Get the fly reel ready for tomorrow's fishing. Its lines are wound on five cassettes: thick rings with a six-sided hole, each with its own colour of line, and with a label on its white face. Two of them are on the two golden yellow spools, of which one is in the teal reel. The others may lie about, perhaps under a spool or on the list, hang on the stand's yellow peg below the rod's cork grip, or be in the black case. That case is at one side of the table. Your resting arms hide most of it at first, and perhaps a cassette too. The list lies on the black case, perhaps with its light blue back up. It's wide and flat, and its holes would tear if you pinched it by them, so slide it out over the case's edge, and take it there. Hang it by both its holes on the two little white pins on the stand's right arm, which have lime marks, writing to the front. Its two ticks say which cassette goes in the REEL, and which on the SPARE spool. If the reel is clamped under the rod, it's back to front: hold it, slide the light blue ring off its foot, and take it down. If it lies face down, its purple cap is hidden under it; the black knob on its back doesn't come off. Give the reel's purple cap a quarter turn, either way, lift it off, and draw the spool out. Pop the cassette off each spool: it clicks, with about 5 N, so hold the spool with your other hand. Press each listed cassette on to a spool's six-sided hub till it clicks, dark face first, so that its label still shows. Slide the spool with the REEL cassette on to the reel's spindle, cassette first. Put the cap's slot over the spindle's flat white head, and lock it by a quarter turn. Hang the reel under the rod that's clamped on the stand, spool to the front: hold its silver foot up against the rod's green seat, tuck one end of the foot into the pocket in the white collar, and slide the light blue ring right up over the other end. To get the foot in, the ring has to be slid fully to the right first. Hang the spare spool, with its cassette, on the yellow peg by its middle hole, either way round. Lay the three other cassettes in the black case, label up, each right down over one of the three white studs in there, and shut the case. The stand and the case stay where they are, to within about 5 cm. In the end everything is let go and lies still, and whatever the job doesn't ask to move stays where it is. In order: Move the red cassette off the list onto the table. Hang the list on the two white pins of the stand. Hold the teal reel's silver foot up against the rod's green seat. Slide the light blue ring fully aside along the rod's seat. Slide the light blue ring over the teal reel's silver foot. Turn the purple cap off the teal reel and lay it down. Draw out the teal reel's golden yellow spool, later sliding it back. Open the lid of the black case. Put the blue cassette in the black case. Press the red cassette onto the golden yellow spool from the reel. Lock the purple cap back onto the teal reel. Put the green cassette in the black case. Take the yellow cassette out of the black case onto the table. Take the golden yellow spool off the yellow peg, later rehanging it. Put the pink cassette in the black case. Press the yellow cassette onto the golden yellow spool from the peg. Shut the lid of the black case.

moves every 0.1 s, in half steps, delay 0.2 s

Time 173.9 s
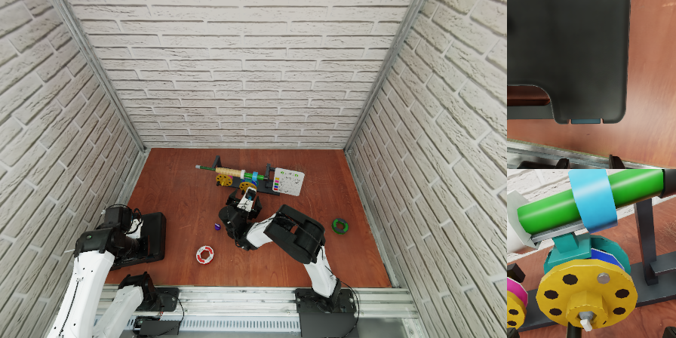C550 R496692379519517597593530476092 L405690316496598521598500521026

R492496523502494501500
R494496522
R494496519
R494498519
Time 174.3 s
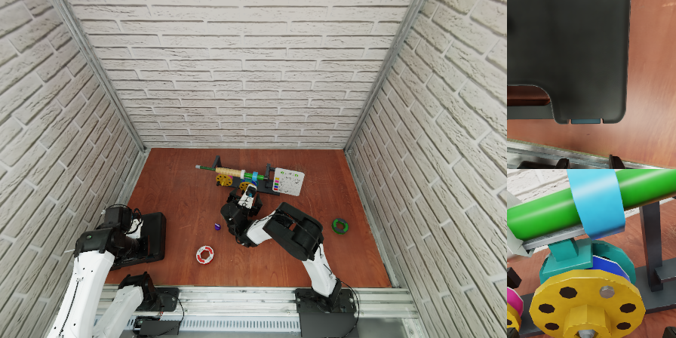C550 R496693382519517597593529477092 L405690316496598521598500521026

R495498520
R495496520501498503500
R494494515
R492494509
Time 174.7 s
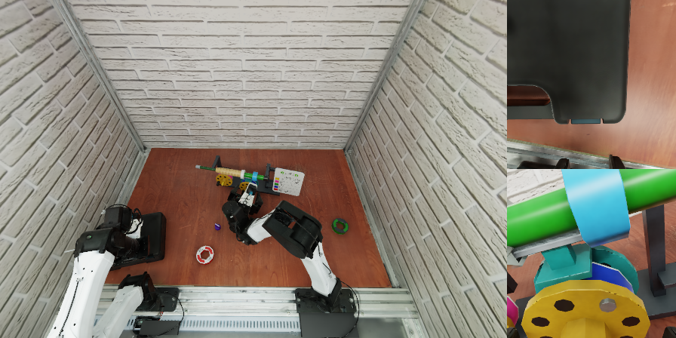C550 R497693384519517597593529477092 L405690316496598521598500521026

R494498503
R495500502
R495502502
R495502502
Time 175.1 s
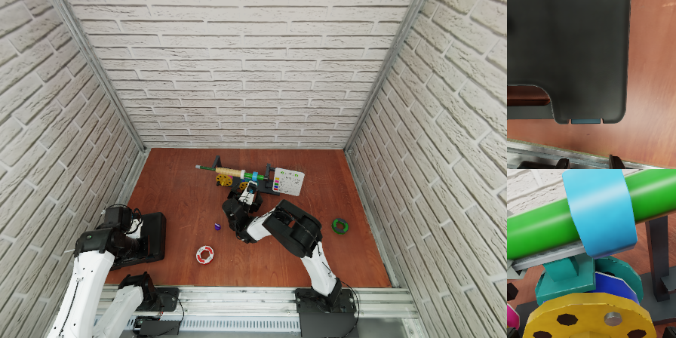C550 R496692385519516597592530477092 L405690316496598521598500521026

R496500503
hold
hold
R499500502501498498494
R500500500501498498494
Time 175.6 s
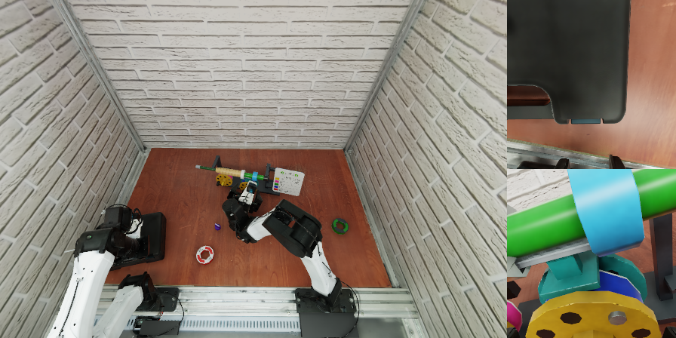C550 R496693385517517597593531478092 L405690316496598521598500521026

R500500500501500498488
R500500500502500501488
R503500499502500501488
R501500498502500501488
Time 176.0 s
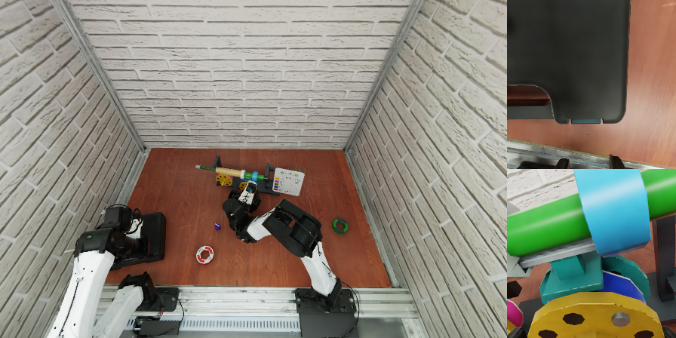C550 R496693386517517597593530478078 L405690316496598521598500521026

R499498497502500501488
R499498497502500501494
R501498498501500503494
R503498499499500502494
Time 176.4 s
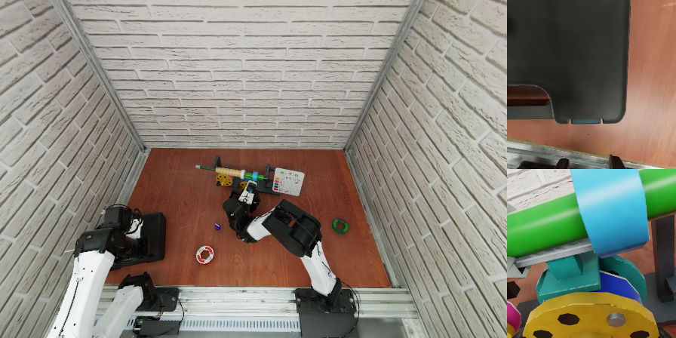C550 R496693386517516597593530478076 L405690316496598521598500521026

R503498499499500502504
hold
hold
R499498493 L500500500500500500540
R499498490 L500500500500500500540
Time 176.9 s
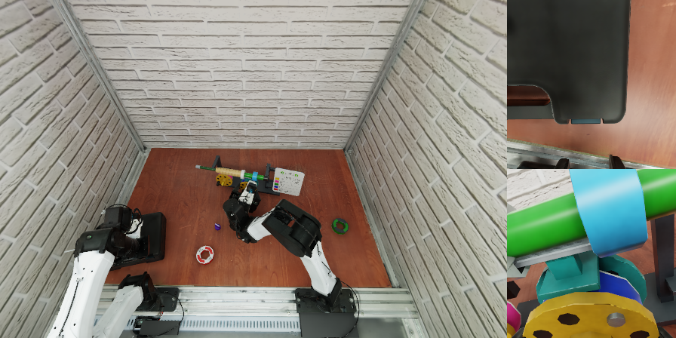C550 R496693386517516597593530478076 L405690316496598521598500521026

R498500483 L500500500500500500540
R498500476 L500500500500500500528
R497500469 L500500500500500500519
R496500463 L502500501500500500505
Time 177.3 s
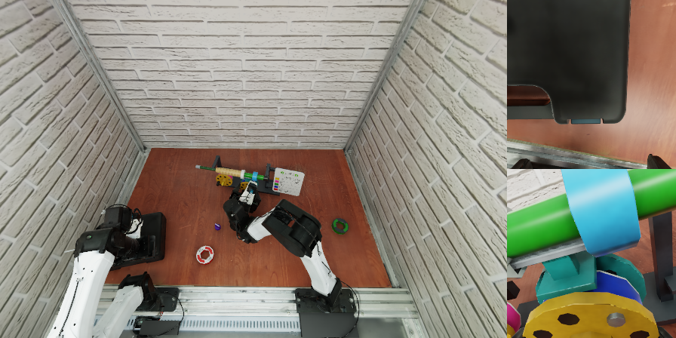C550 R496693385517516597592532478076 L405690316496598521598500521088

R496500463
R496500463
R495500465
R495500465498502495500
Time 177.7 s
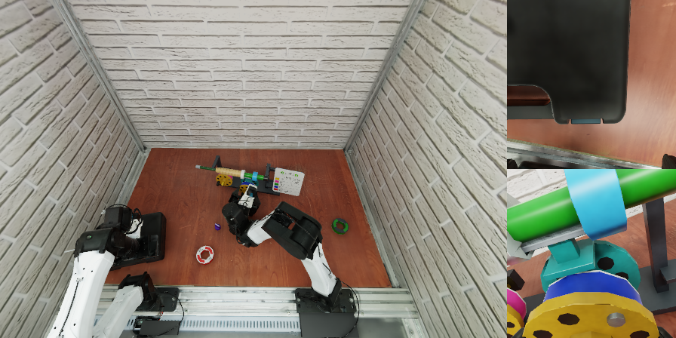C550 R495693381517516597592532479076 L405690316496598521598500521092

R494500462497502494500 L499500502
R495500460497502494500 L499498506502500501500
R494500450496502495500 L493506512504498500500
R491500442 L489514519506498501500
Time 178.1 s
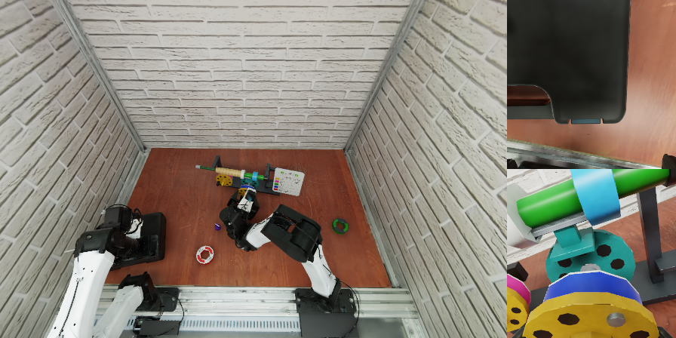C550 R494693377518516597592532478076 L405690316496598521598500521092

R491490431498494495500 L489532524506498501500
R492474424503488495500 L492552523
R503450442509478496500 L495562518
R507432463514468496500 L496560516
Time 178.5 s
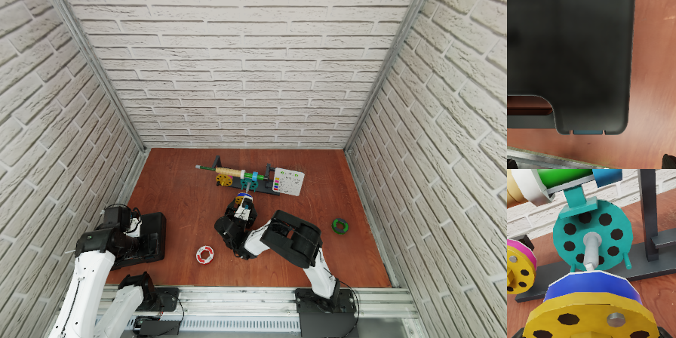C550 R492696366512519597595527483076 L404693318495597524597500523092

R509422484514460496500 L496550516
R500416491514454496500 L497542514
R495414497515450497500 L498538508500502500500
R493418496515448494500 L499540502496502500500
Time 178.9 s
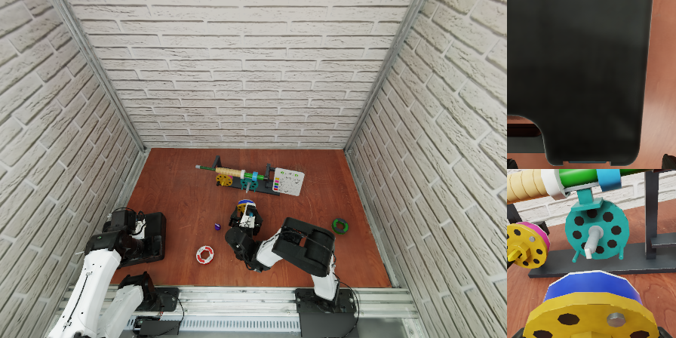C550 R495691360495518598598521501076 L404701319495597523597500523092

R492426493514446492500 L500530500
R490428490514444492500 L500522500
R489428487514442492500 L500512500
R488434484513442489500 L499510497
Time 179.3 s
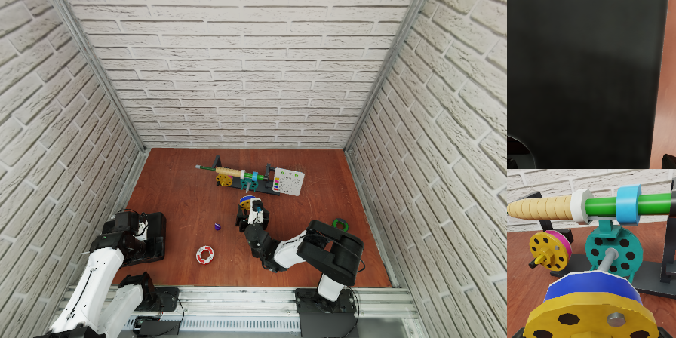C550 R498683360473515595596517524076 L404704320495598521597500523092

R490438481512442486500 L500510496
R491444479511440485500 L500512496
R492452477511442485500 L500510496
R490460476509448484500 L499506497
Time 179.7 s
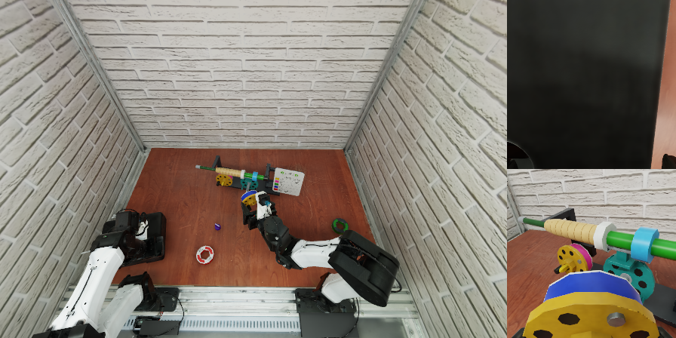C550 R501673360452512587588512546076 L404705320495598521597500523092

R486470476508452486500
R482480479506464490500
R484472484506470494500
R487462486508474498500
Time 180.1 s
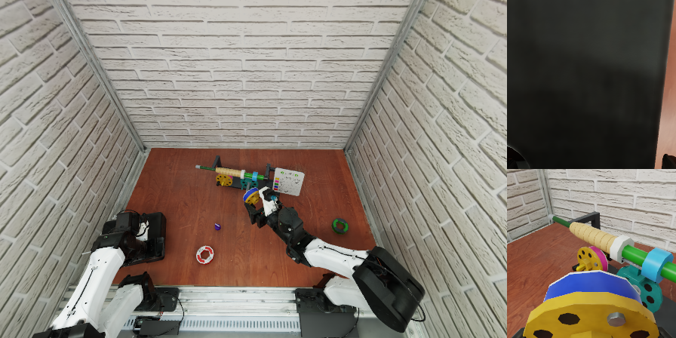C550 R502671358437515576578506563076 L404705320495598521597500522092

R492448491512476500500
R495436497515478502500
R492432498517476503500
R490434497517480503500
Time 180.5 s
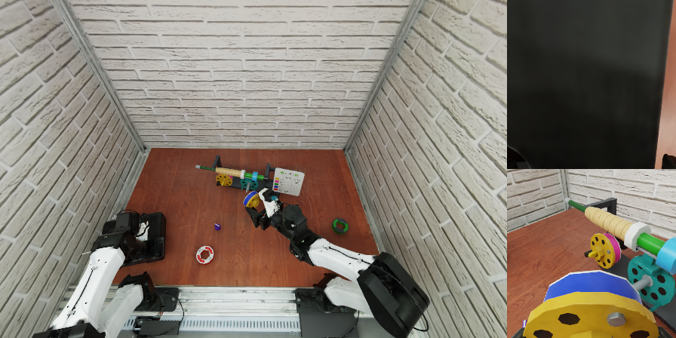C550 R502672356431520569571505570076 L404705320495598521598500522092

R490442497516484504500
R488448498514488503500
R488450500513492505500
R491448504515496506500
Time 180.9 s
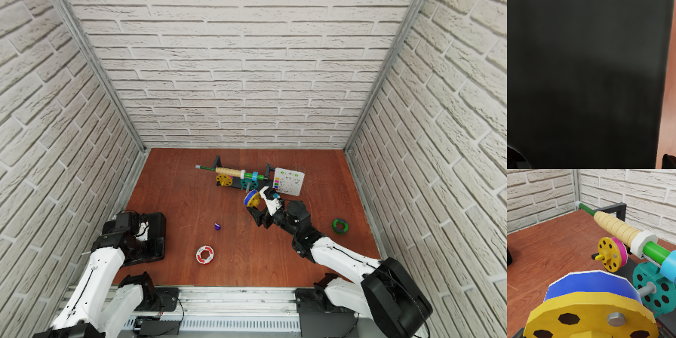C550 R502670356426520564566504575076 L404705320495598521597500522092

R493444505515496506500
R494450506514498508500
R496464503510498506500
R499486502
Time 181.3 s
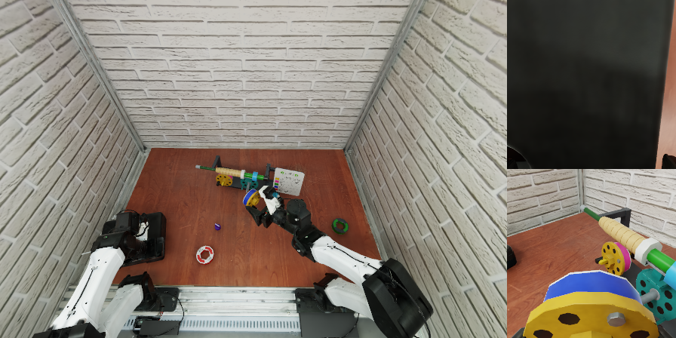C550 R501665356425516564565502576076 L404705320495598521597500522092

hold
hold
hold
L500500500500500500495
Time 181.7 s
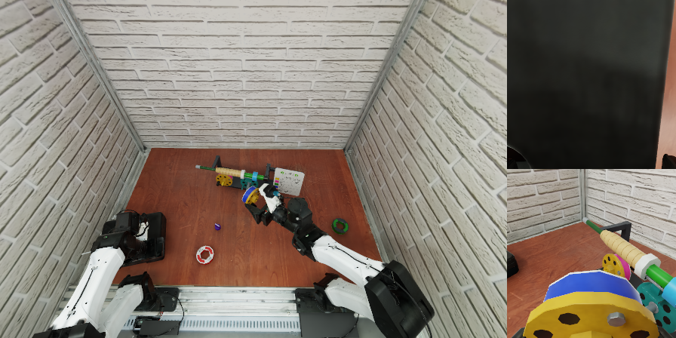C550 R501664356424515564564501577076 L404705320495598521597500522092

L500500500500500500495
L500500500500500500494
L500500500500500500494
R500504500 L500500500500500500494
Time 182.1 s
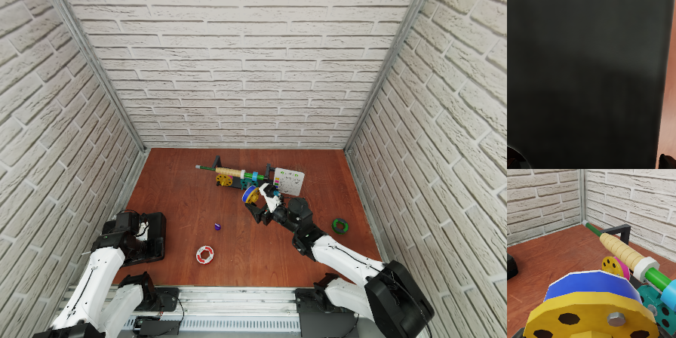C550 R501663356424513564564501577076 L404705320495598521597500522087

R500504500 L500500500500500500494
R500504500 L500500500500500500494
R500504500 L500500500500500500494
R500504500 L498500499500500500494
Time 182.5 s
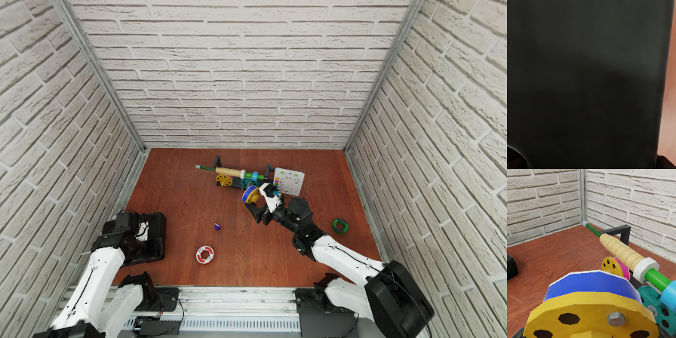C550 R501663356424513564564501577076 L404705320496598521597500522078

R500504500 L500500500500500500495
R500504500 L500500500500500500495
R500504500 L500500500500500500507
R500504500 L500500500
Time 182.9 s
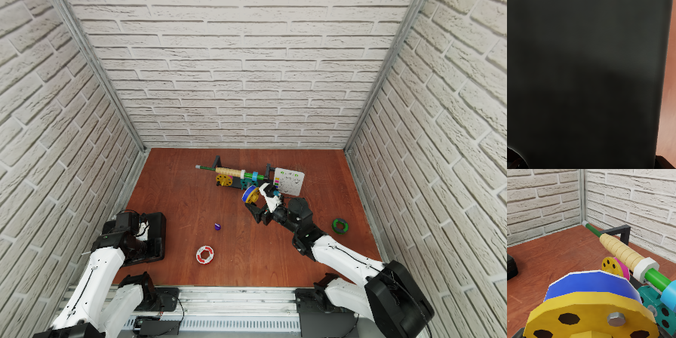C550 R501663356424513564564501577076 L404705320496598521598500522078

R500504500
R500504500
R500504500
R500504500
R500504500
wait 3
L500486496494500499500
L501470489489500499500
L499440502489500499500
L497412514490500497500
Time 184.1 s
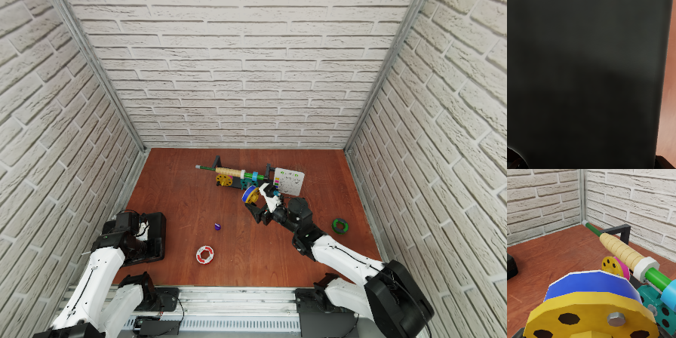C550 R501663356424514564564501577076 L404705320496598520598500522078

L492400530492500498500
L493396542
L488402553498496499500
L486406561500496500500
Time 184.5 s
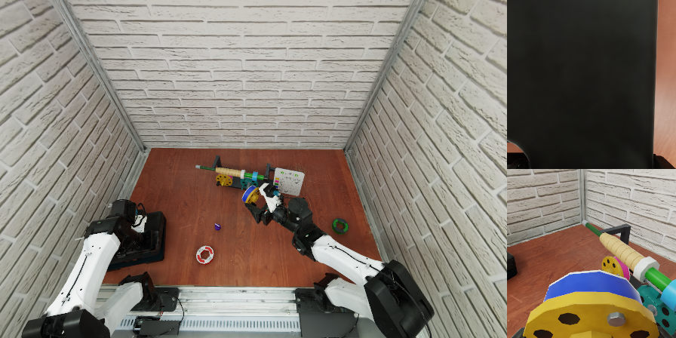C550 R501663356424514564564501577076 L403693323497599512598500520078

L485412572500496500500
L482416581
L480424588506496501500
L479430594508496502500
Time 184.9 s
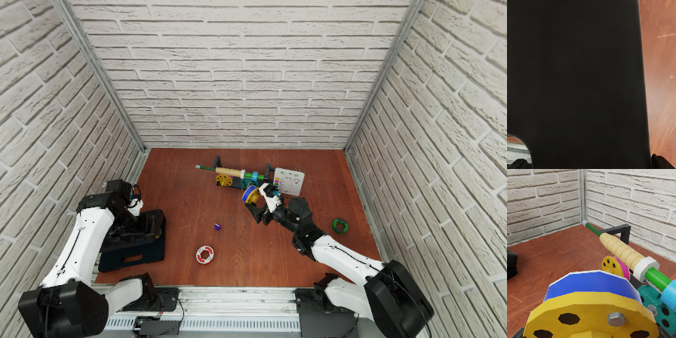C550 R501663356424514564564501577076 L401681332499600506598500521078

L482448577511498501500
L482456581512498502500
L479458589514498503500
L479462587516498504500
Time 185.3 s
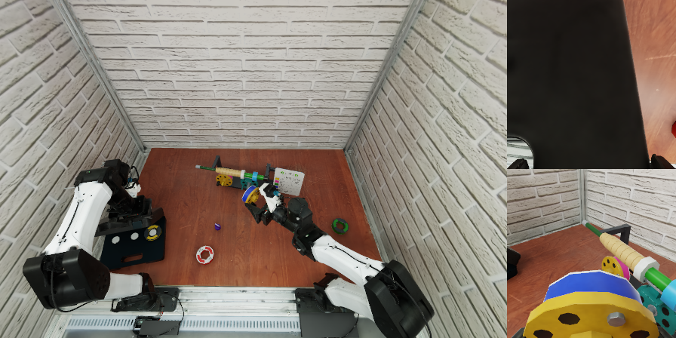C550 R501663356424514564564501577076 L399675341500600503598499521078

L478468591518498505500
L480476585516498504500
L483478575514498503500
L482482577516498504500
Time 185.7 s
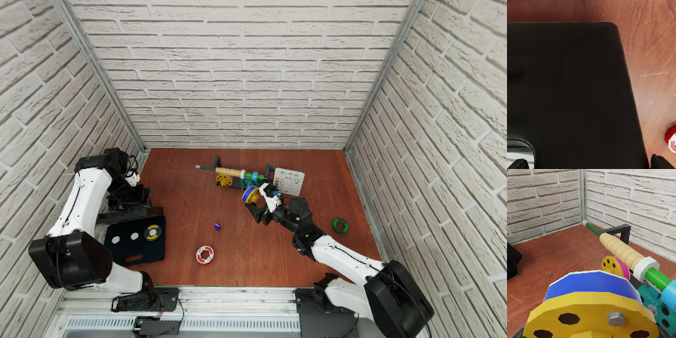C550 R501663356424514564564501577076 L397671350500600504598499521078

L484486569514498503500
L482488568514498503500
L485490558514498503500
L488494550514500503500
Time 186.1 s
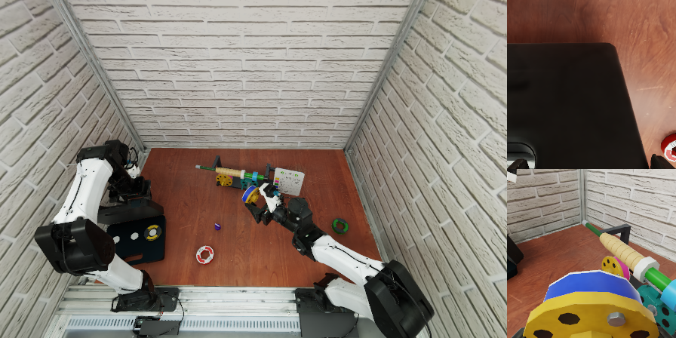C550 R501663356424514564564501577076 L396670357499600505598500522078

L489494549512500502500
L487494552512498502500
L486496554512498502500
L487496552512498502500
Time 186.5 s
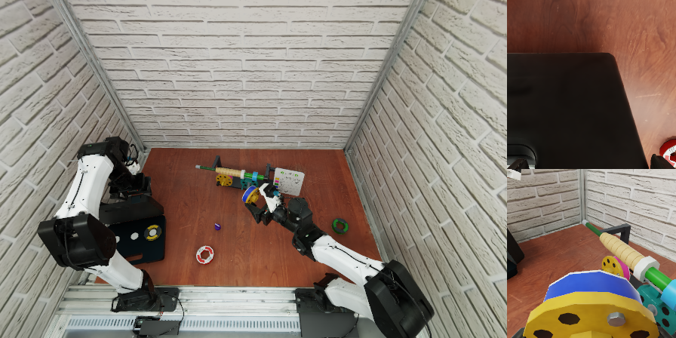C550 R501663356424514564564501577076 L395669360499600506598499522078

L488496550512498502500
L488496546510498503500
L489498540510500503500
L490498534510500503500
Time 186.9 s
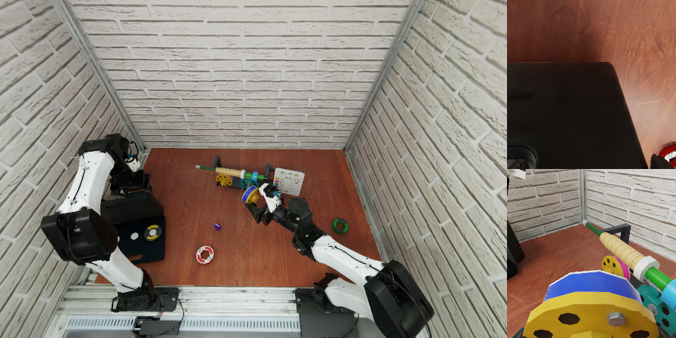C550 R501663356424514564564501577076 L394669363499600507598499522078

L492498530510498503500
L492496530510498503500
L493496528510498503500
L492498526510500503500
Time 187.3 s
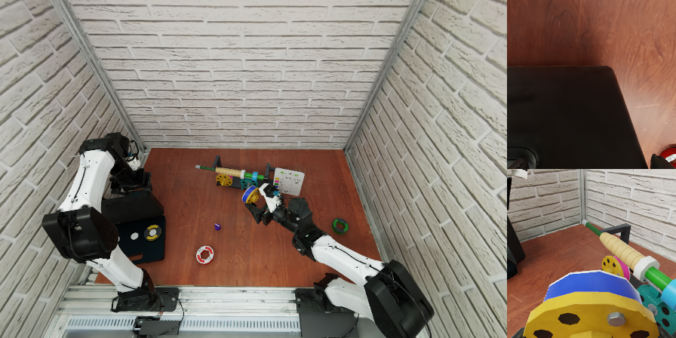C550 R501663356424514564564501577076 L394669364499600507598499522078

L494496522508500502500
L496496516506500501500
L498496508
L498496503
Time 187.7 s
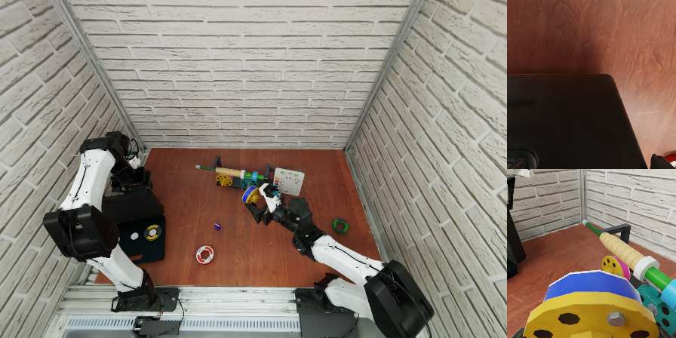C550 R501663356424514564564501577076 L393670367498600510598500522078

hold
L499496497
L499496497
L499496497
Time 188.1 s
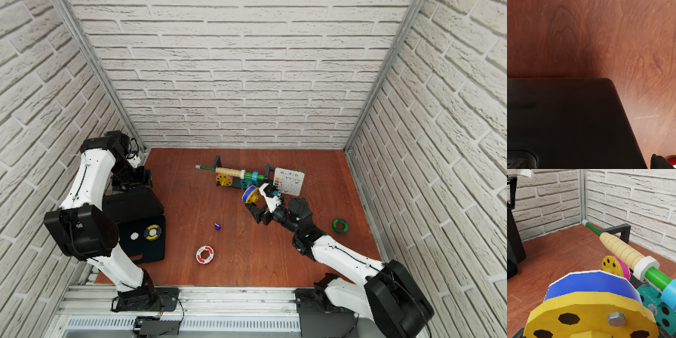C550 R501663356424514564564501577076 L393670368498599511598500522078

L501496498
L502496497
L505496496
L505496496
L506498494
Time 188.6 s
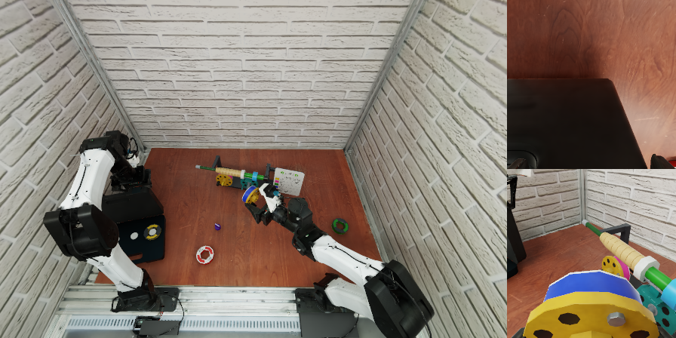C550 R501663356424514564564501577076 L393670368498599511597500523078

L505498491
L508500486
L508502482
L508502482
L508502482
L507502483
L506502485
L506502485
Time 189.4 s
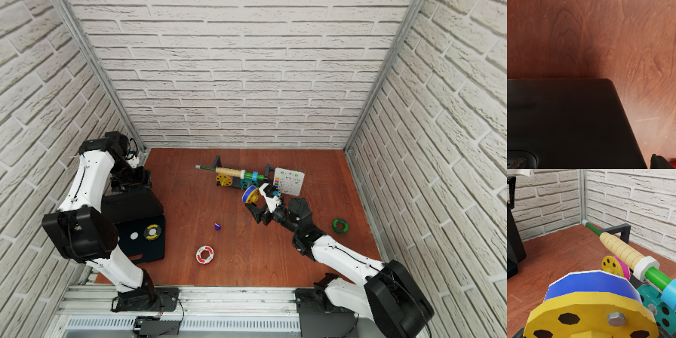C550 R501663356424514564564501577076 L393669368497599513597500523078

L506502485
L506502485
L505502487
L507504488
L505504487
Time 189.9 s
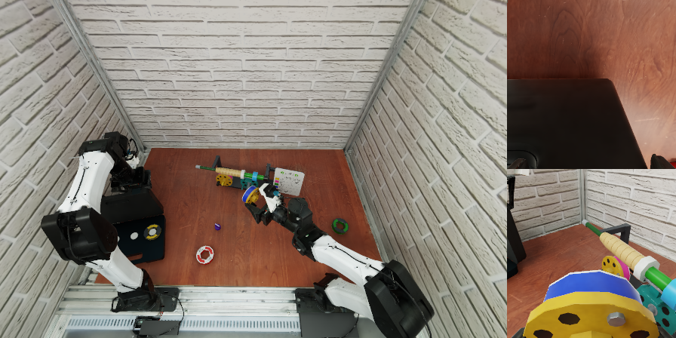C550 R501663356424514564564501577076 L393669367497599513597500523078

L504502489
L502502492
L504502493
L502502492
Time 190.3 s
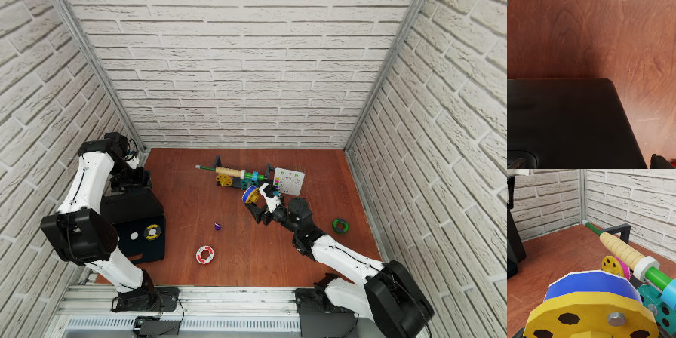C550 R501663356424514564564501577076 L393669367497599514597500523078

L502502492
L502502492
L504502493
L502502492
L501502494
L501502494
L502502497
L500502496
L500502496
hold
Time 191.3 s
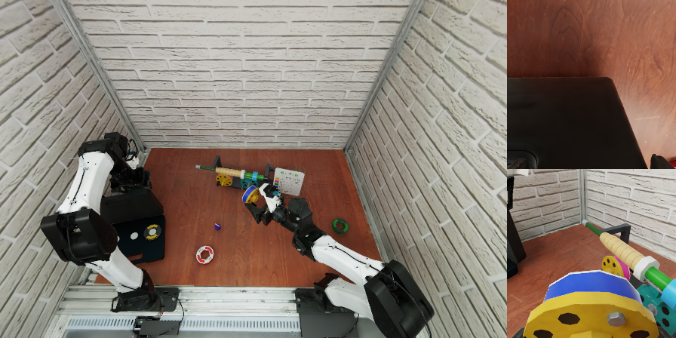C550 R501663356424514564564501577076 L393669366497599513597500522078

hold
hold
R490484494501492510500 L501502498498498499516
R478470490500486521500 L501502498498498499516
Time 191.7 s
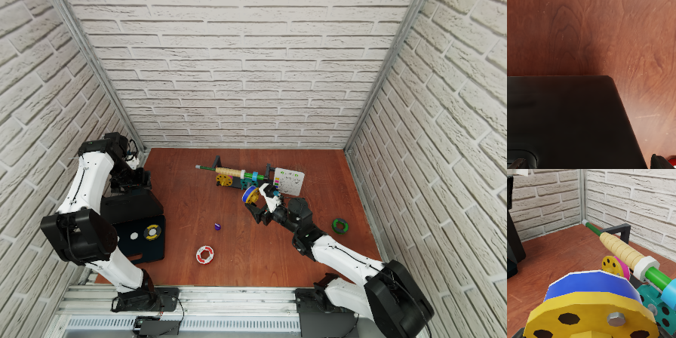C550 R501663356424514564564501577076 L393669366498599512598500522078

R463456484500476532500 L498496508502498501510
R453444478500470541500 L494488522508496502500
R450438474500466544500 L494474527516496504500
R451432472500466546500 L494462531520496505500
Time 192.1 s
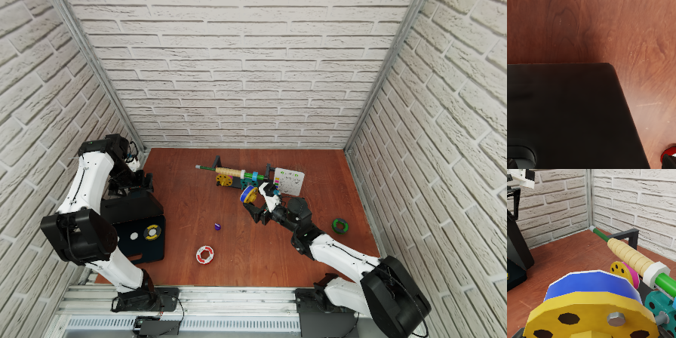C550 R498662356419508559559508580076 L394669363499600507598500521092

R449428469501464547500 L492454530525496505500
R447426468501464547500 L493444528530496508500
R448440475500466541500 L496440516533496507500
R445450483498470536500 L501434503535496508500
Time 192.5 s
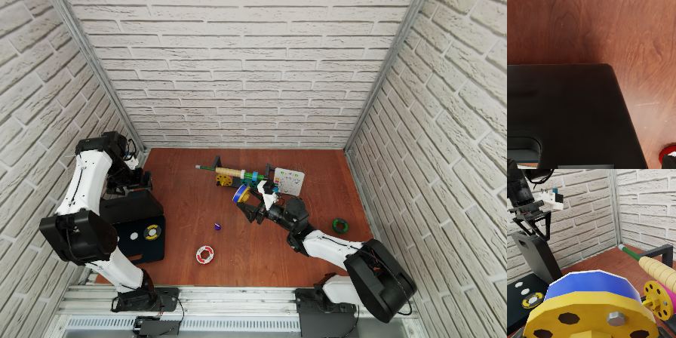C550 R491659353412495547545522587076 L394666363498599510598500521092

R463450488503478527500 L502438488533496507500
R476452489507486520500 L506450473528496507500
R492452491510492515500 L508474457520496505500
R492460493508494511500 L512492447516496504500
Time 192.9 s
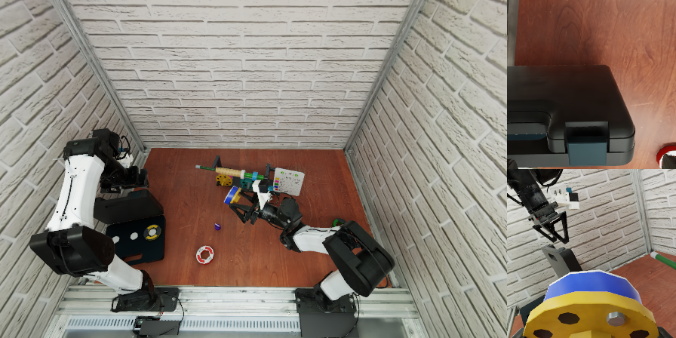C550 R485658352408487538533530590076 L395657358496598521598500521092

R491468495507496508500 L517500445516494500500
R492472498505496507500 L522500446517492498500
R494478499504498505500 L546492480523488483500
R496488500 L568490513527484469500
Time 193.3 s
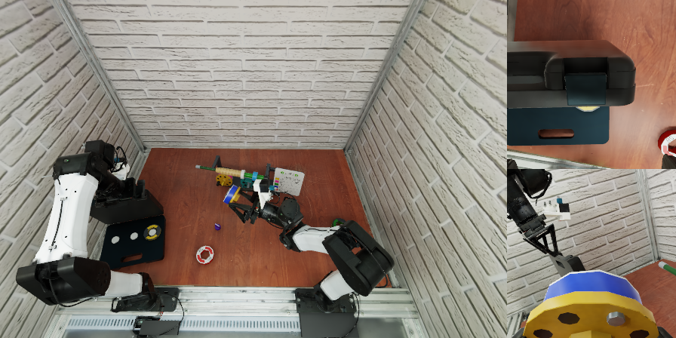C550 R484654351408482535530529591076 L398657345495597523598500521092

L559490533524486470500
L565492552520484465500
L569486564520484461500
L566484567520486465500
